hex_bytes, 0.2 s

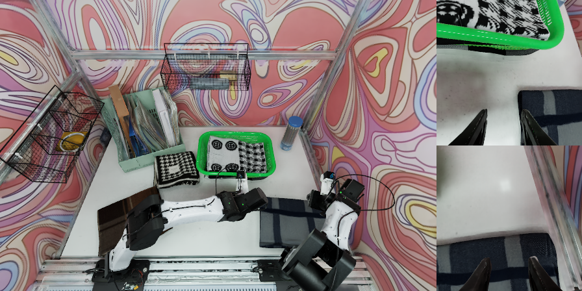R 390 784 356, 2 83 56, 97 13 -22, 39. L 117 788 372, 30 71 64, 95 -31 -11, 39. Camera 888, -1 78 63, 100 1 0

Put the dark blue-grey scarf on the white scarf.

7289137917C880B81E8A96D88BD7CF8047CB7FC8B8
